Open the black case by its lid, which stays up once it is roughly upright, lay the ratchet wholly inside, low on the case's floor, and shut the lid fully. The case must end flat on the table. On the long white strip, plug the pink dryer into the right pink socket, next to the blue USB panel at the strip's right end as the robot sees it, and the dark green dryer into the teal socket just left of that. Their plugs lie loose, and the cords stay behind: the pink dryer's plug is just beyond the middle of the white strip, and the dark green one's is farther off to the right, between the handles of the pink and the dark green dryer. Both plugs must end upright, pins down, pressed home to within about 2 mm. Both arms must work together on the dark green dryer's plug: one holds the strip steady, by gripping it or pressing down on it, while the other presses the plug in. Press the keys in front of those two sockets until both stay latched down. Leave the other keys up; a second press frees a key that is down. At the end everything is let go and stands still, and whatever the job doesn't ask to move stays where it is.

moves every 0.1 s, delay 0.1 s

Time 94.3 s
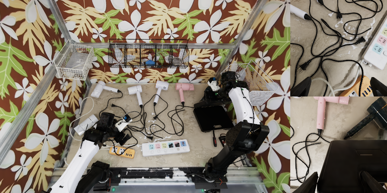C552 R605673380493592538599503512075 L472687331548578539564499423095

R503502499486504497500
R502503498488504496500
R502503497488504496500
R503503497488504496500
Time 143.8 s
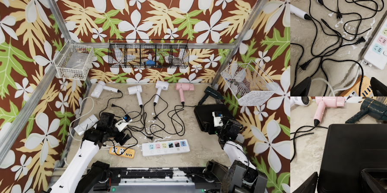C552 R608703353493556582600500509075 L472687331548578539564499423095

R500519493
R500520493
R500523493
R499523492497501500500
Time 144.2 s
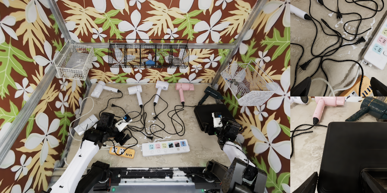C552 R609705353493556582600500509075 L472687331548578539564499423095

R499520492497501500500
R499516493
R499515493497501500500
R499514493497501500500
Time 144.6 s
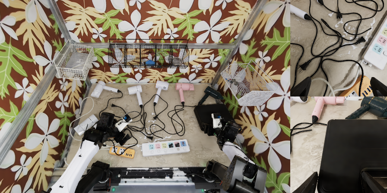C552 R609706353493556583600500509075 L472687331548578539564499423095

R499514493497501500500
R499514493497501500500
R499513493497500500500
R499511494496500500500
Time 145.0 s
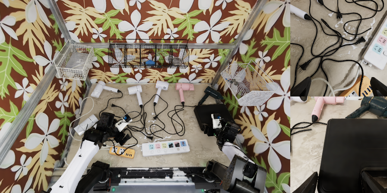C552 R609708353493556583600500508075 L472687331548578539564499423095

R499509494497500500500
R500509494496500500500
R499509495496500501521
R499508495496500501521
